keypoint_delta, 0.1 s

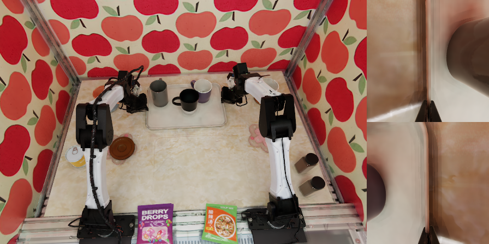R 181 874 687, -37 89 27, 93 38 4, 4. L -193 872 642, 42 88 23, 89 -44 5, 4. Camera 890, -1 84 54, 100 2 0

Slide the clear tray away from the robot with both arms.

R500498506504500508495497507 L500501503501498504509495504
